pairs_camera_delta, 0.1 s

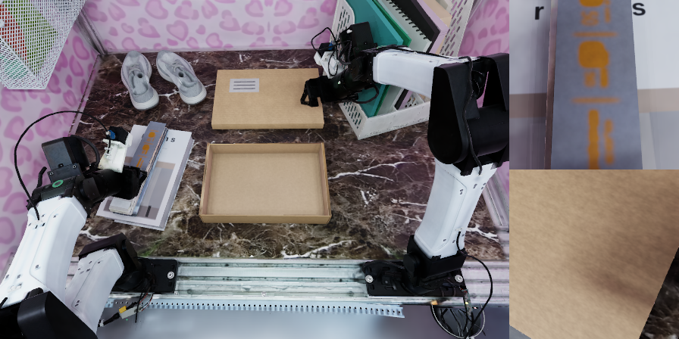R 172 -191 822, -36 9 93, 90 -20 38, 89. L -288 9 732, 18 -18 97, 97 18 -15, 44. Camera 713, -4 -49 -87

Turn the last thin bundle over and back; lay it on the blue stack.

R: position x=+0 y=+0 z=+0 rotation rx=-0.1 ry=+0.1 rz=+0.1 grip=+1 | L: position x=-3 y=-2 z=-1 rotation rx=+0.1 ry=-0.7 rz=-0.2 grip=-6
